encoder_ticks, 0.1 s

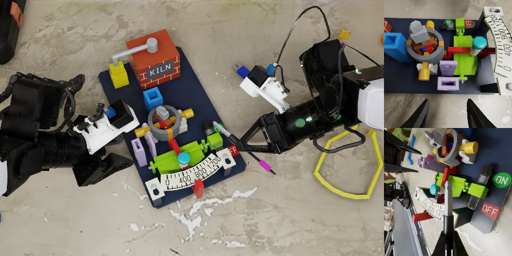R joints 13 100 64 -42 -51 -12, 291 -95 101, -7 78 -62, 49 -51 -71, 11. L joints -16 84 43 -15 33 39, 291 123 79, 27 -65 -71, -92 -40 2, 47. Camera 11 17 709, 46 -3 -89, -3 -100 2
2199,3183,2775,1565,1469,1908,11,1862,3002,2534,1874,2426,2490,47

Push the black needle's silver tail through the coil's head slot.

2199,3183,2775,1565,1469,1908,0,1839,3036,2527,1943,2407,2457,48
